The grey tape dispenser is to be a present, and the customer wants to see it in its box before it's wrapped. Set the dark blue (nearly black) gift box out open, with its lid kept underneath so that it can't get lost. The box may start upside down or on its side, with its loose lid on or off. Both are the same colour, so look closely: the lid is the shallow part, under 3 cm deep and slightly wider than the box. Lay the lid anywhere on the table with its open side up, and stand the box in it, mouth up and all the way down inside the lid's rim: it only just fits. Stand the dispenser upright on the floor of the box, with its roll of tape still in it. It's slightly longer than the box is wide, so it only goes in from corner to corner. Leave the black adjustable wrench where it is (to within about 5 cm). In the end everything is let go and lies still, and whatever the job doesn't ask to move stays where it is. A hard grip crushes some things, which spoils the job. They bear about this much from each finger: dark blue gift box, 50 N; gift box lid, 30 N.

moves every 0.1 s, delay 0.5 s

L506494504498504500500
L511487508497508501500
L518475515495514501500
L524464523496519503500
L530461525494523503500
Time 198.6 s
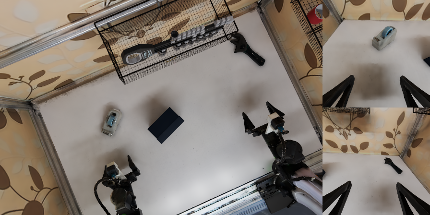C586 R597705260459522588590497543093 L456726207468559574593504538094

L534465522491526502500
L536469518488527502500
L536469516487527502500
L538471515487527502500
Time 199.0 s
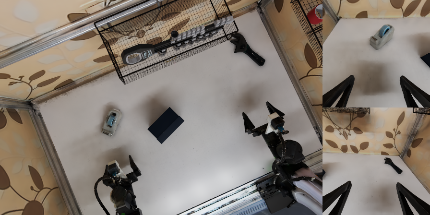C586 R597705259459522588590497543093 L458723209472562573594505532094

L538475514487527501500
L538486513486528501500
L538493512485528501500
L538499512486528501500
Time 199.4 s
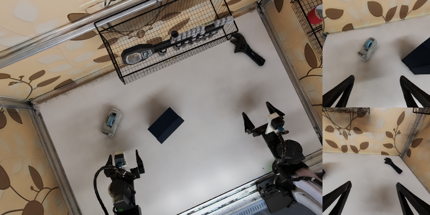C586 R597705259459522588590497543093 L465712217484564575599508513094

L539500512487528501500
L538502512488528501500
L537502512488528501500
L528501506492521500500
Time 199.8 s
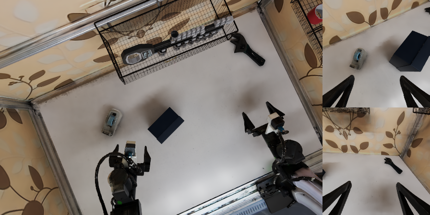C586 R597705259459522588590497543093 L476700226502572570598511485094

L526500504492519500500
L524500502492518499500
L524498507493518499500
L520499503495514499500
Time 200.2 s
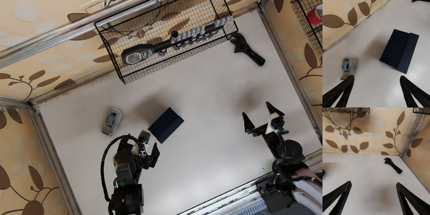C586 R597705259459522588590497543093 L487701232517580558591510460094

L518501499495513499500
L517500498495512498500
L516498502496511498500
L516498502496510498500
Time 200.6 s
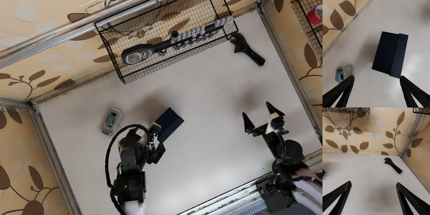C586 R597705259459522588590497543093 L493701236525584549583508444094

L516498500496510498500
L516499500496510498500
L516499500496510498500
L513499498497508498500
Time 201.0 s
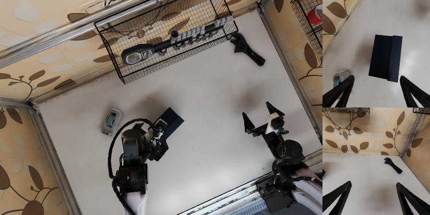C586 R597705259459522588590497543093 L496701237528586543577507437094

L511499497497506497500
L509499495498505497500
L508498497498504497500
L508498497499503497500
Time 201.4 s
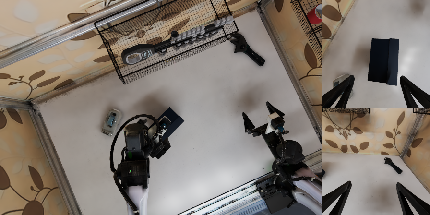C586 R597705259459522588590497543093 L499701239530587538572505431094

L507498498499503497500
L506498498499503498500
L505498499
L503499499
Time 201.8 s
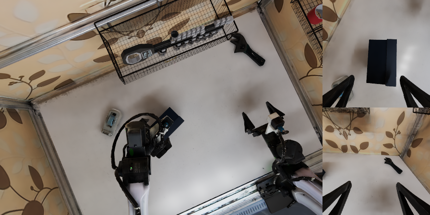C586 R597705259459522588590497543093 L500702239531588536570504428094

L501501499
hold
hold
hold
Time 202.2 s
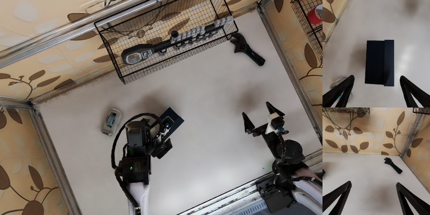C586 R597705259459522588590497543093 L502701239534588535568503427094

L502506502
L506511503
L509517505
L510522507
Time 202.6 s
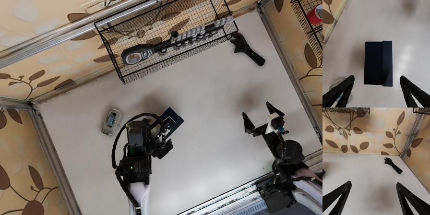C586 R597705259459522588590497543093 L502701239535587534567502426094

L508525508
L506524509
L503517508
L502514508
L501513508
L501515507
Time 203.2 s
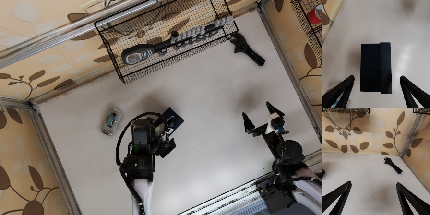C586 R597705259459522588590497543093 L506705239536588533566501425094

L499514505
L499513504
L499512504
L499513505
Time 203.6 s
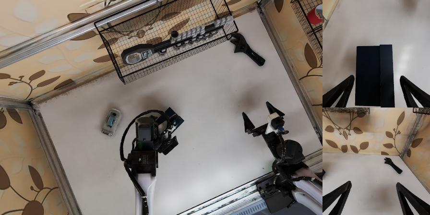C586 R597705259459522588590497543093 L508709241536587532565501424094

L500515505
L498514504
L497511502
L496508501500498502500
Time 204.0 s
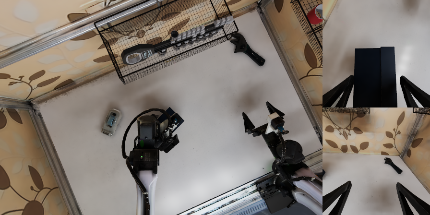C586 R597705259459522588590497543093 L509711242537587533565501424094

L496506501500498502500
L496506501500498502500
L496506501500497502500
L496506501
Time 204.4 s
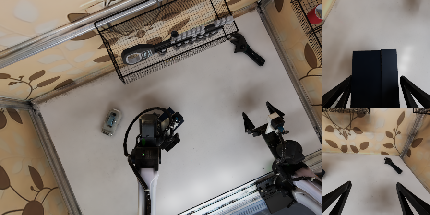C586 R597705259459522588590497543093 L510714243537587533565501424094

L497504501
L498501502
hold
hold
hold
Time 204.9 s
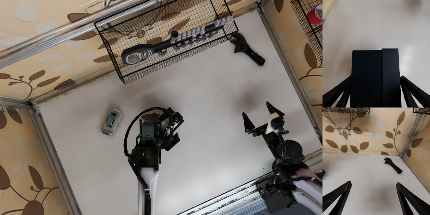C586 R597705259459522588590497543093 L510715243536587533566501425094

hold
hold
L501500499500500500495
L501500499500501500495
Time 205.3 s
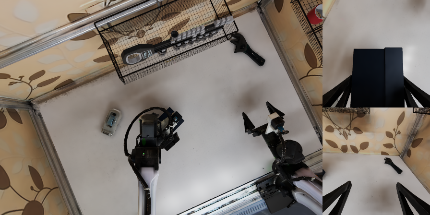C586 R597705259459522588590497543093 L509715244534587534567502426094

L501500499500500500494
L501499499500501500494
L501499499500501500494
L500499500500500500494
L500499500500500499494
L500499500500500499494
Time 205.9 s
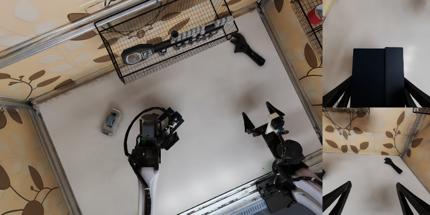C586 R597705259459522588590497543093 L509716244534588534567502426090

L500499500500500500494
L500499500500500500494
L500499500500500500494
L500499500500500500494
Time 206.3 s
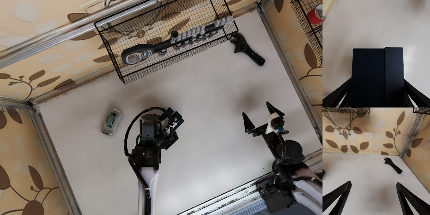C586 R597705259459522588590497543093 L509716244534588534567502426081

L500499500500500500495
L500499500500500500495
L500499500500500500507
hold
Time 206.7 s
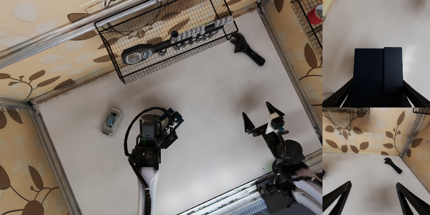C586 R597705259459522588590497543093 L509716244534588534567502426075

hold
hold
hold
hold
hold
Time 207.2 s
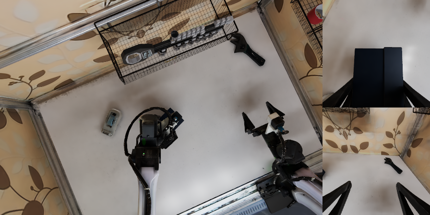C586 R597705259459522588590497543093 L509716244534588534567502426075

hold
L500493499
L501487499501501500500
L502481499504501502500
L504475501508502504500
L506471502514504508500
L508468502519505511500
L507469503524506513500
L506471508528507514500
L504474512530507515500
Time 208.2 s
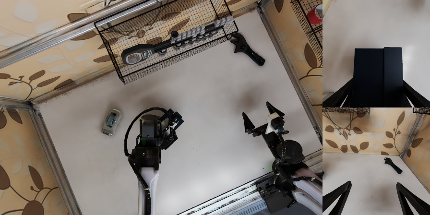C586 R597705259459522588590497543093 L509715243534588532567501426075

L504475515531506516500
L504475517532506516500
L504474518534506515500
L504474520535506515500
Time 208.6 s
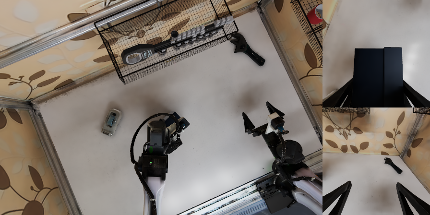C586 R597705259459522588590497543093 L513712240528588539562514423075

L503473520535505515500
L504476520535505515500
L503478519534505515500
L502482518534505515500
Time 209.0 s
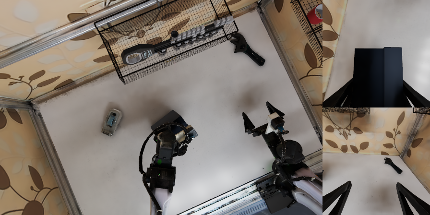C586 R597705259459522588590497543093 L516714237521583552552536422075

L501485516533505515500
L501490516533504515500
L503494516533504515500
L503497515531504513500
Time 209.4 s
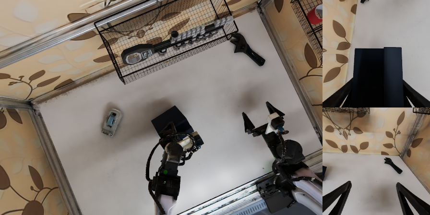C586 R597705259459522588590497543093 L519716238516571569539560429075

L502497511527503511500
L499494508520502508500
L498495506516501505500
L498495504512500504500
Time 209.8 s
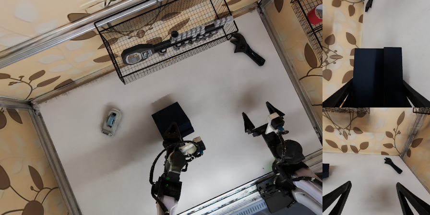C586 R597705259459522588590497543093 L520719239513555582523579443075

L498497503511499503500
L498496502509499502500
L498498501507499501500
L498500500506499501500
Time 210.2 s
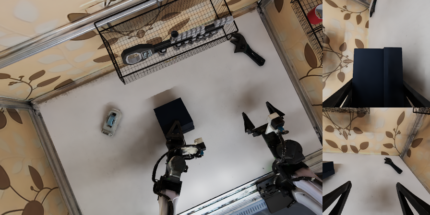C586 R597705259459522588590497543093 L521723241513540591512590459075

L497502499505498500500
L497501499504498500500
L497500498503498500500
L497500498
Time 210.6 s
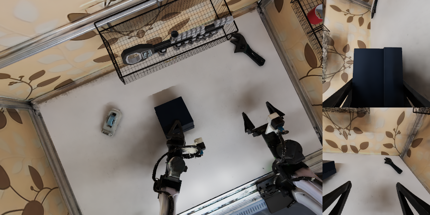C586 R597705259459522588590497543093 L522725242513535593509593464075

L497500498
L497500498
L497500498
L497499498
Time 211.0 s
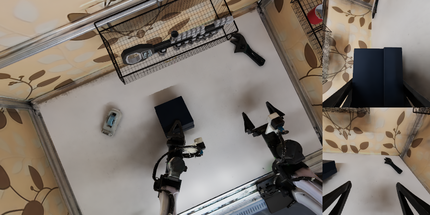C586 R597705259459522588590497543093 L522725242513532594508594466075

L498499499
L498499500
L499499501
L499499501
L499499501
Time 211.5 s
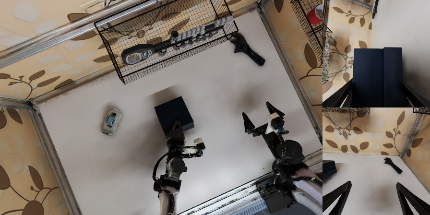C586 R597705259459522588590497543093 L522725242513532594508594467075

L499499500
hold
hold
hold
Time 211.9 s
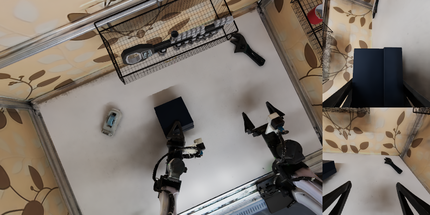C586 R597705259459522588590497543093 L522725242512531594508594468075

L499501499496500498519
L499503498492500496519
L500505496486501494512
L502502496483501492500
L504495495483502490500
L505492494484502490500
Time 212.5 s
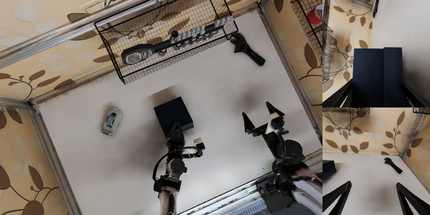C586 R597705259459522588590497543093 L521726242512531594509594468078

L509492485486502491500
L511491480489503493500
L511492481491503495500
L511492482495503497500
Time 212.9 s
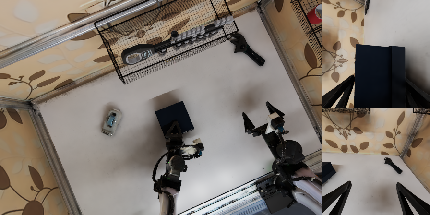C586 R597705259459522588590497543093 L521731239512545589513588454092

L512491483497503498500
L511490484498503499500
L509489487
L507488490
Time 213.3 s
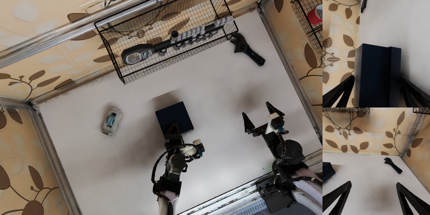C586 R597705259459522588590497543093 L521729236514554583521580444093

L506489490
L506489490
L506489490
L505489493
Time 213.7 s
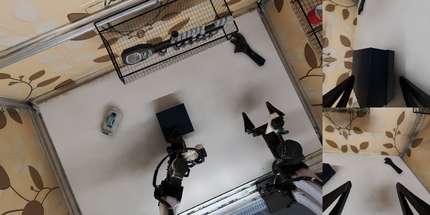C586 R597705259459522588590497543093 L524729231516557581522578441093

L503491495
L502492497
L502493498
L502492498
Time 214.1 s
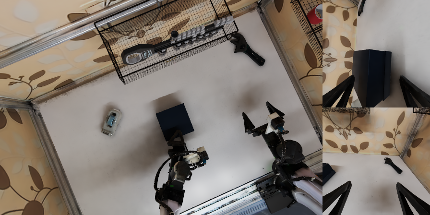C586 R597705259459522588590497543093 L525728228516557580522577440093

L502492498
L503493498
L503495499
L502499499
hold
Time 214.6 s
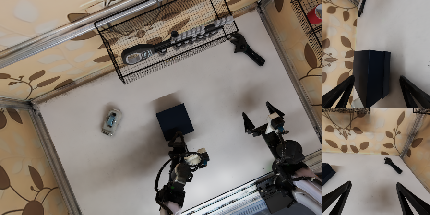C586 R597705259459522588590497543093 L526727227516557580522577440093

hold
L502499501
L501499501
hold
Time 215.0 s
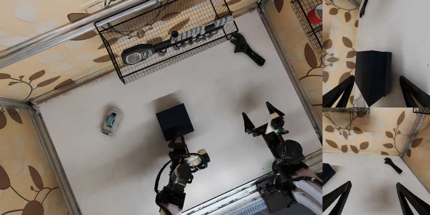C586 R597705259459522588590497543093 L526725227516557581522578441093

hold
hold
hold
R494502499500496499460 L503493492500500498460
